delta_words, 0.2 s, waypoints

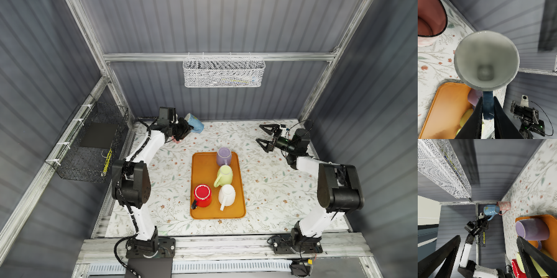R 247 671 574, -80 6 59, 3 100 -7, 91. L -99 685 621, 54 61 58, 57 -77 27, 14. Camera 901, -1 78 63, 100 1 0

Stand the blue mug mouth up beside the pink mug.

R down 24 near 16 tipnear 7 ccw 3 tipleft 1 L right 1 up 4 away 23 tipaway 9 cw 1 tipleft 16 close 14
